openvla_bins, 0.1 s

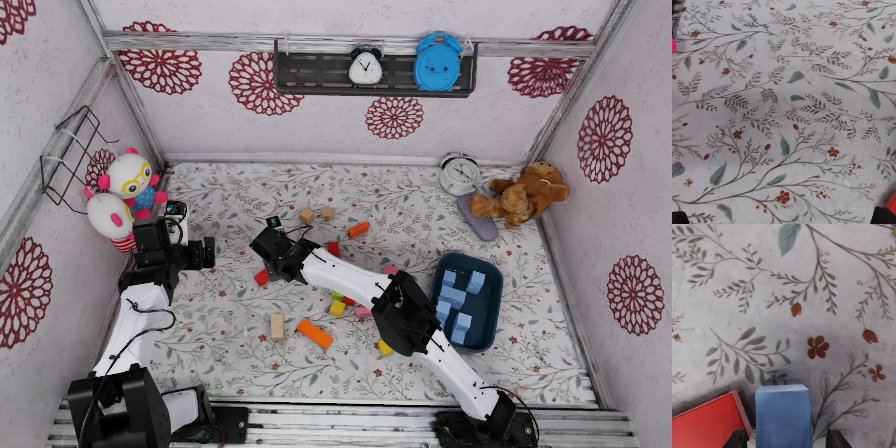R -133 97 1068, -18 4 98, 94 -30 18, 40. L -333 45 953, 2 -25 97, 100 2 -1, 89. Camera 981, 1 -57 -82

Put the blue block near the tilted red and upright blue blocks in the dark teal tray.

128 128 130 128 128 128 112 128 128 128 128 128 128 253
